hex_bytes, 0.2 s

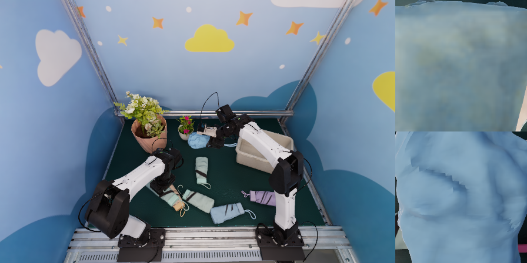R 62 690 525, -53 82 20, 16 -13 98, 51. L -164 802 319, -17 98 -7, 58 16 80, 51. Camera 898, 1 76 65, 100 -1 0

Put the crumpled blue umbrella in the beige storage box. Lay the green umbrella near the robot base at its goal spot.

5C38C86897BF7AA88CE4C889AD27B777A853BA3E7A
